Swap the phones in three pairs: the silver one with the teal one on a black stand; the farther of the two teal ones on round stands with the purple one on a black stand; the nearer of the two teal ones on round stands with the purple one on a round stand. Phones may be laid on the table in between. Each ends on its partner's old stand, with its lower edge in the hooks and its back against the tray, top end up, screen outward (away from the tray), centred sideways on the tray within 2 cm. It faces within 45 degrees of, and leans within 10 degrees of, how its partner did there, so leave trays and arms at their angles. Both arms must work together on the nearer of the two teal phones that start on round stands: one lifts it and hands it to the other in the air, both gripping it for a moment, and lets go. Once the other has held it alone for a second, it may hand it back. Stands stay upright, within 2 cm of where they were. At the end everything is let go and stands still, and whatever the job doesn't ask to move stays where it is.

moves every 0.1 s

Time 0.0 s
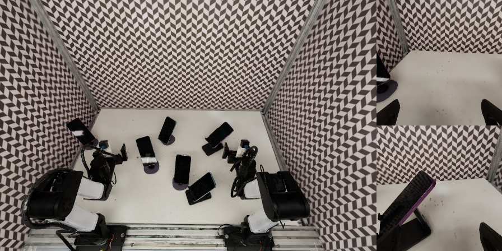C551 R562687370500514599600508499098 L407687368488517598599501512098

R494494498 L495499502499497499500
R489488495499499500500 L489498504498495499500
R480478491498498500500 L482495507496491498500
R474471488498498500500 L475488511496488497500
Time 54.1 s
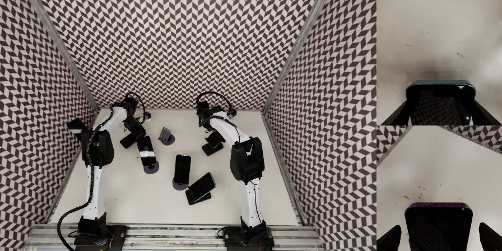C551 R550684390556576534550501414097 L429708405508599514572504430071

L493512492496501501490
L493512491496500501490
L493513489495500501490
L493513489494500501490
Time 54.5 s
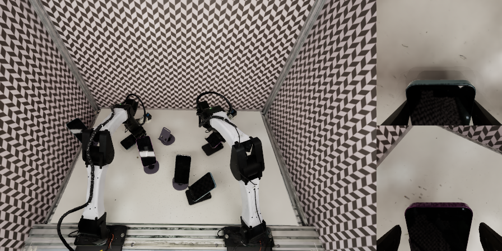C551 R550684390556576534550501414097 L429711405508599514571504430071

L493513489494500501490
L493513489495500500490
L494509489495500500490
L493506489495500500490
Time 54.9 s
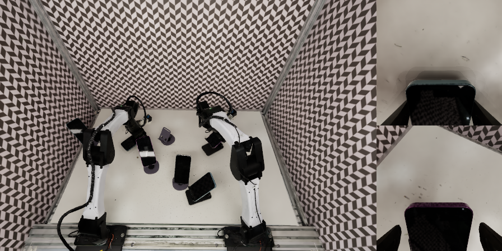C551 R550684390556576534550501414097 L429714405507599513571504430071

L494502490495500500490
L494502490496500500490
L494502490495500500490
L494502490495500500490
L494502489495501500490
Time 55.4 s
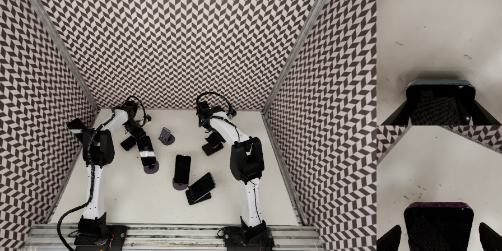C551 R550684390556576533550501414097 L428714404507599512572503430071

L496501491496501500490
L499501493
L502501495
L502500497
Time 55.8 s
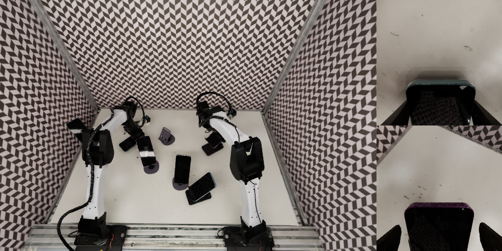C551 R550684390556576534550501414097 L427715403507599510571502430071

L502500498
L502500499
L502500500
L502499500
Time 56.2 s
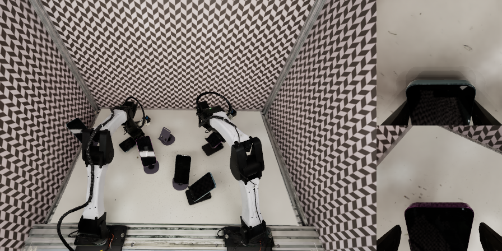C551 R550684390556576534550501414097 L427715403507599509571501430071

L502499501
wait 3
R501500500500500500463 L500499501501500500529
R501500500500500500463 L500499501501500500529
R501500500500500500480 L500499500500500500519
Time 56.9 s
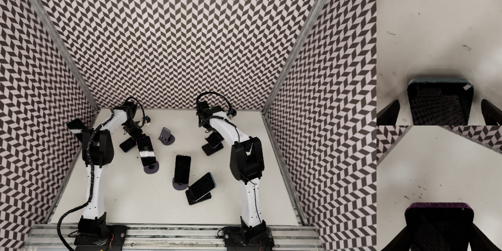C551 R550684390556576534550501414070 L427715403507599509571501430098

R501500500500500500491
R501500500500500500491
R501500499500500500491
R503490502501500500490 L500494500
R505481504502501500490 L499489500
R505470504 L498479499
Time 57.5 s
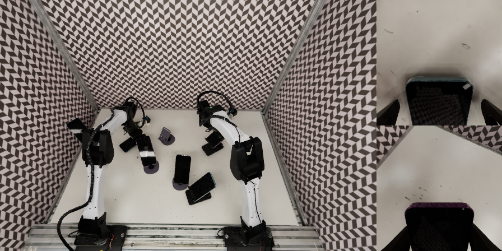C551 R550682391556576534550502413070 L427715402507599508571501430098

R503462502 L498469500
R497457491500496502490 L496459499
R492454480497493505490 L494451497
R487455469495489509490 L483446490501499499500
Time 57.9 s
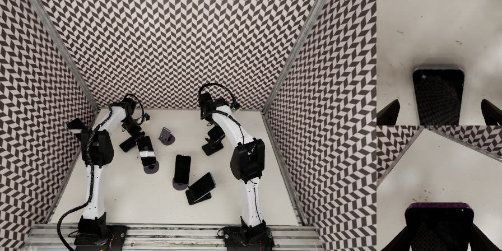C551 R550673390553577534551503414070 L426707402507599508571500429098

R484446463496487514490 L473443484500498498500
R476447460498486515490 L471447478499498498500
R469454460499485515490 L473454474499498498500
R469470465499487511490 L484464476
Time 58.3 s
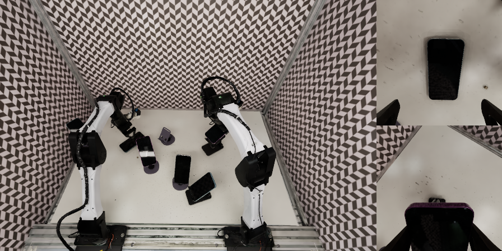C551 R544660380539584537560508420070 L417694397508599507573499432098

R466483467498488510490 L493470471499501498500
R465491466497489508490 L498474467499501498500
R463493464496489508490 L498474463499500498500
R472491472498492507490 L498477474
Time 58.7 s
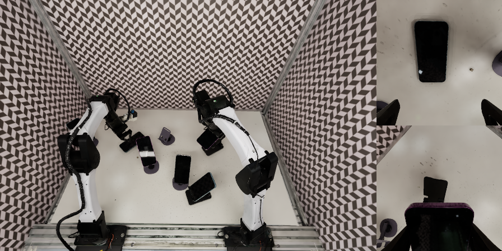C551 R533659372529588537568508428070 L417687387510599504573496432098

R473490473500493507490 L501479477
R472491471500494507490 L505483476502498499500
R466492467500493507490 L509485471
R471491473500495507490 L507485482502498499500
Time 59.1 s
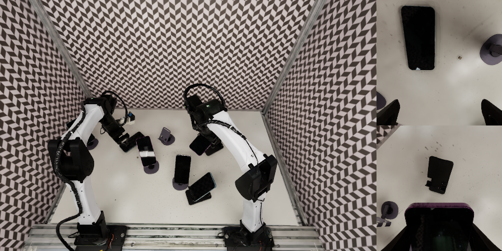C551 R526659366523590537573509432070 L417684378510599502573494432098

R472493473500495507490 L515486484504496500500
R473494473500496507490 L522491482504494500500
R468495469500495507490 L528494476503493500500
R473493474500496506490 L521492485505493501500
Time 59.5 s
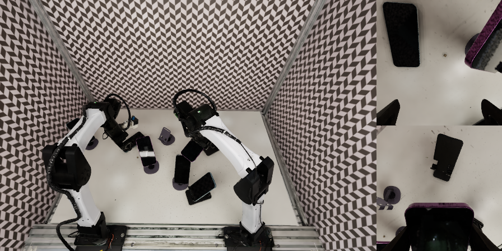C551 R514660358517592536578510438070 L424682369511599503574494434098

R473494473500496506490 L519493492506491502500
R473495473500496506490 L520497494506490502500
R468497470499495506490 L524500491505489503500
R474497475499496506490 L519499494505491503500
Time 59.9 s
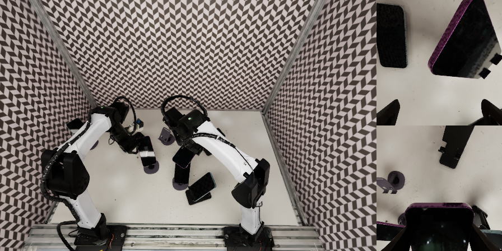C551 R505660351512592536581512443070 L432682364510599505578495437098

R473499475498496506490 L513496498506492503500
R472501475498497505490 L508496502506492502500
R466504472498496505490 L508498501506492502500
R471503477498496504490 L506497501505494502500
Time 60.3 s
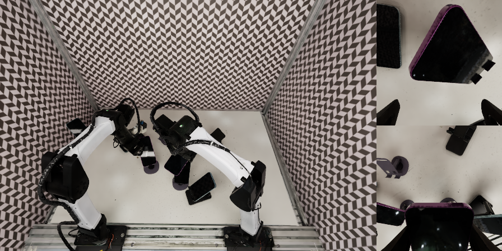C551 R498661345508593536583513446070 L435683363509599507581497441098

R470506478497496505490 L503496502505495502500
R469506479497497505490 L499495505505496502500
R463506476498496506490 L497495505504497502500
R468503479498496505490 L497495504504498502500
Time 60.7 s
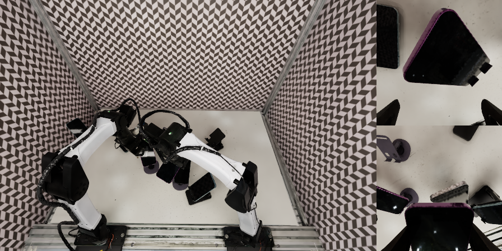C551 R488665338505594532587512451070 L437683362508599508582498443098

R467506479498497505490 L497495504504498502500
R467508480497497506490 L498496504503498501500
R463512477497497506490 L499497502
R470509480497497505490
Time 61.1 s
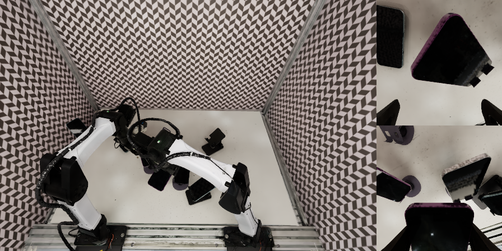C551 R479669332502595530588512455070 L436682363507599511583500445098

R469512480497498505490
R469514482496499505490
R465519480495499505490
R471515483496499505490
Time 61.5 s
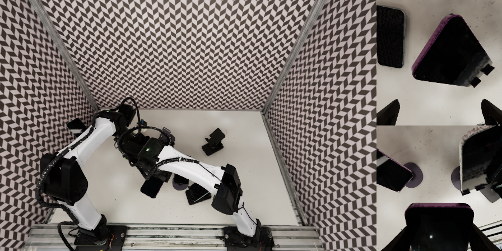C551 R471675327501597526589511457070 L436682363507599511583500445098

R475520485495500504490
R479525487494501504490
R481528488494502503490
R483538488493502501490
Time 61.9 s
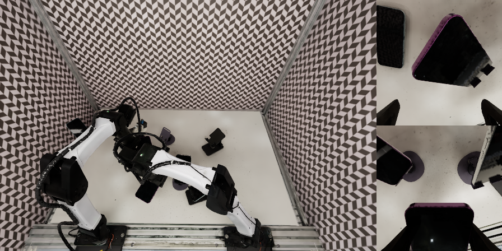C551 R466683325500598522589510456070 L436682363507599511583500445098

R485543488492503500490
R487547489492503499490
R489533490494503500490
R490532491494503501490
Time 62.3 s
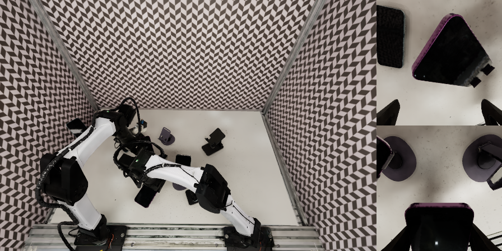C551 R463696324503599516588505453070 L436682363507599511583500445098

R491531491495503501490
R492535491494502500490
R494528492495502500490
R496526493496501500490
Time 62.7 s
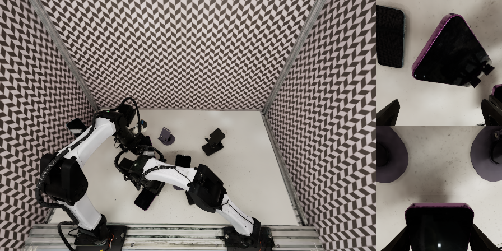C551 R461705323504599512587502451070 L436682363507599511583500445098

R498521494
R498519494
R499519495
R498516495
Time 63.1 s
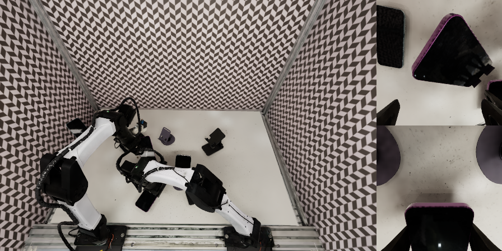C551 R461710323504599512587502451070 L436682363507599511583500445098

R498514495
R499513494
R500513494498501499490
R502514494
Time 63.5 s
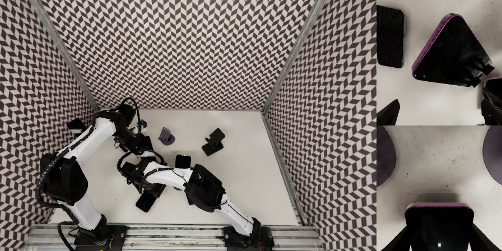C551 R461713323504599512587502451070 L436682363507599511583500445098

R501513494
R501509494
R501506494
R501505494
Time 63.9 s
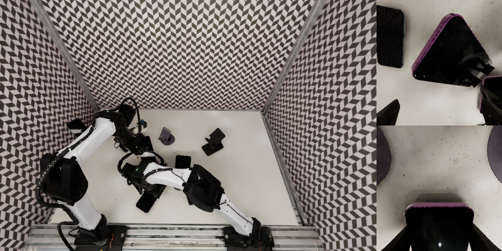C551 R461715323504599512587502451070 L436682363507599511583500445098

R502505494
R502505494
R502504494
R500502495
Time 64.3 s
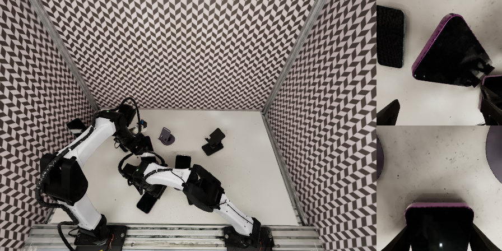C551 R462716322505599511587501450070 L436682363507599511583500445098

R499500497
R499500497
hold
hold
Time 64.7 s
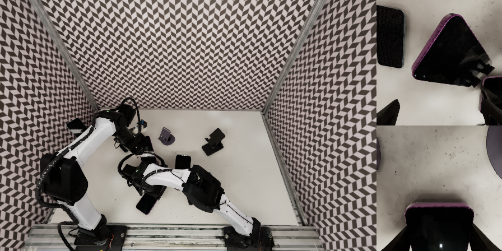C551 R461716322505599510587501450070 L436682363507599511583500445098

hold
hold
R501500501500500500529
R501500501500500500529
R501500501500500500519
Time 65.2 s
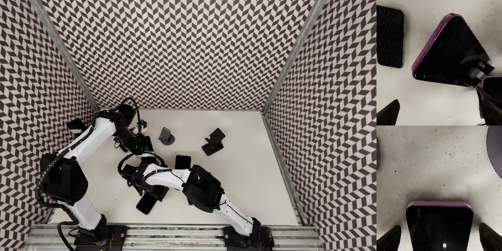C551 R461716321504599510587501450097 L436682363507599511583500445098

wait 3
R500494500
R500488500
R499477498
R498465497
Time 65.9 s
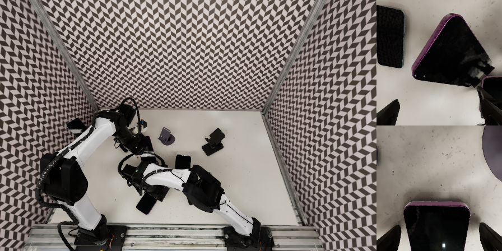C551 R462715321505599510587500450098 L436682363507599511583500445098

R499453496502499500500
R502445494505498500500
R506451494505498499500
R513447495511496498500
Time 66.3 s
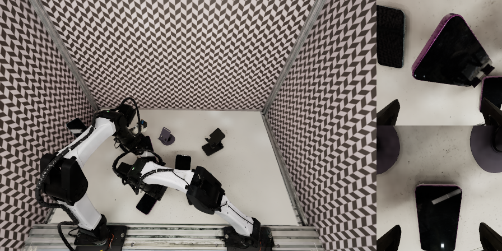C551 R461705319506599511588500452098 L436682363507599511583500445098

R518444498516495497500
R518450500516495497500
R526453501518495496500 L503502494
R534458503520494495500 L507504489500498500500
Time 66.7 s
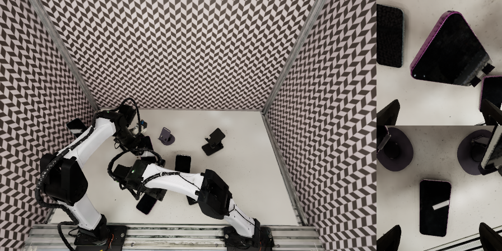C551 R465693317507597524590505458098 L436682362507599510583500444098

R534464503519495494500 L508504488
R535463505520494496500 L513505485502496500500
R535464506521494497500 L515507481503495500500
R541466506521493496500 L518510476503495500500
